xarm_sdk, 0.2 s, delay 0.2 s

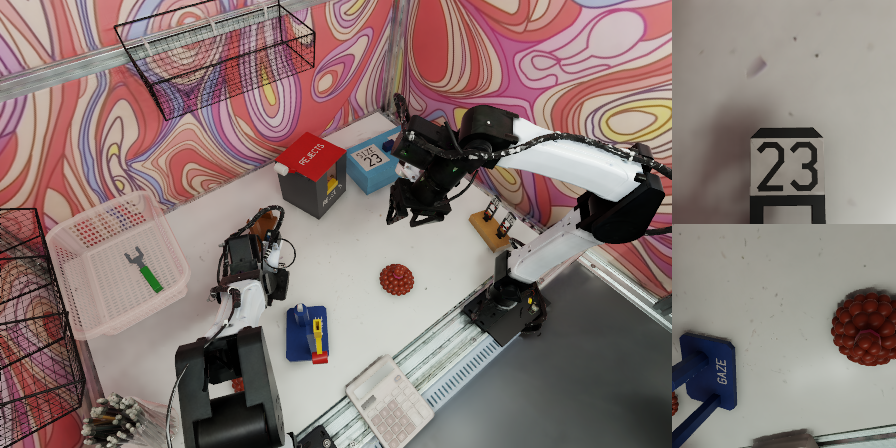R 211 -128 237, 21 28 -94, -45 -82 -34, 50. L 348 126 49, 37 -37 -85, -72 -70 0, 27. Camera -49 218 805, 48 -33 -81, -59 -81 -1
right.set_servo_cartesian([211.1, -127.8, 237.4, -159.9, -2.9, -29.7])
right.set_gripper_position(457)
left.set_servo_cartesian([348.4, 125.9, 49.1, -179.9, -31.5, -45.7])
left.set_gripper_position(245)

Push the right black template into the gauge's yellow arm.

right.set_servo_cartesian([211.1, -128.0, 237.5, -159.9, -2.9, -29.7])
right.set_gripper_position(466)
left.set_servo_cartesian([327.1, 75.5, 177.7, -162.0, -53.5, -48.1])
left.set_gripper_position(0)
